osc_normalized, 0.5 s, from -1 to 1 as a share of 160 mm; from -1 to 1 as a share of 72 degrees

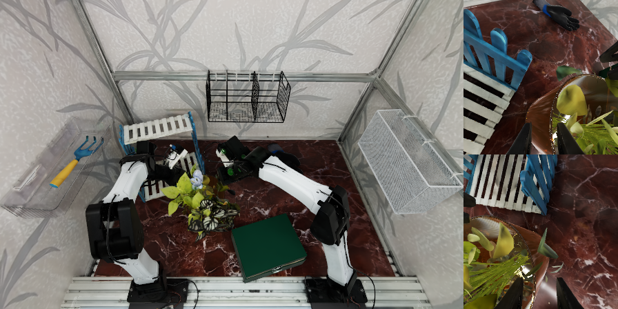R 349 86 190, 31 43 -85, 50 -83 -24, 35. L 367 233 177, 32 -71 -63, -67 -64 38, 27. Camera -123 59 883, 65 0 -76, 0 -100 1

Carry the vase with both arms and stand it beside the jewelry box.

[0.000, 0.000, 0.000, 0.000, 0.000, 0.000, 0.28, 0.001, -0.011, -0.003, 0.001, -0.004, 0.002, 0.41]
